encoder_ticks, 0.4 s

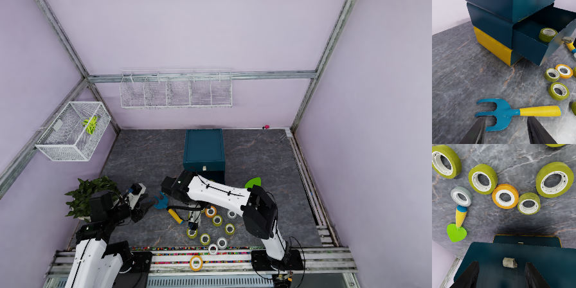R joints 65 114 100 -83 22 -101, 209 -14 137, 29 -26 -92, 26 95 -18, 52. L joints 11 32 22 -33 43 33, 209 221 147, 64 -58 -50, -68 -74 0, 45. Camera -115 -65 899, 64 0 -77, -1 -100 -1
2784,3344,3187,1103,2303,896,52,2168,2411,2295,1677,2541,2422,45

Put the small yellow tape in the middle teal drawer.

2789,3316,3032,1326,2271,896,51,2168,2411,2295,1676,2541,2422,46
